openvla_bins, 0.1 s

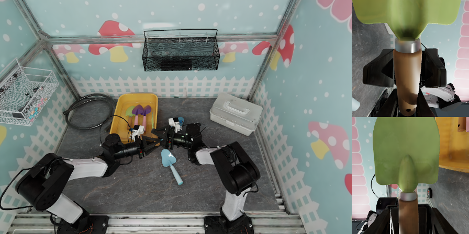R -93 83 830, -97 -17 16, 1 64 77, 55. L -84 116 804, 96 -20 20, 3 -64 -77, 22. Camera 887, 0 -62 -78

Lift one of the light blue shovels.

132 129 128 128 128 128 154 125 128 128 128 128 129 0
